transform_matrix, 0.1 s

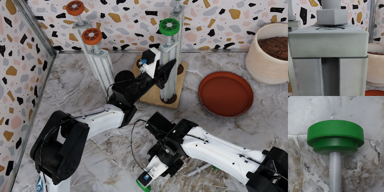R 184 22 69, -24 36 -90, 65 75 12, 20. L 503 -15 251, 71 -69 14, -70 -72 0, 36. Camera 0 -10 853, 51 10 -85, 6 -100 -8
right matrix: -0.718 0.652 -0.244 0.184 0.556 0.748 0.363 0.022 0.419 0.125 -0.899 0.069; gripper: 0.020
left matrix: -0.105 -0.696 0.711 0.503 0.099 -0.718 -0.688 -0.015 0.990 -0.002 0.144 0.251; gripper: 0.036

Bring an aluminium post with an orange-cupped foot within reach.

right matrix: -0.501 0.704 -0.504 0.168 0.429 0.708 0.561 0.058 0.751 0.065 -0.657 0.061; gripper: 0.000
left matrix: -0.112 -0.699 0.706 0.502 0.101 -0.715 -0.692 -0.014 0.988 -0.006 0.151 0.254
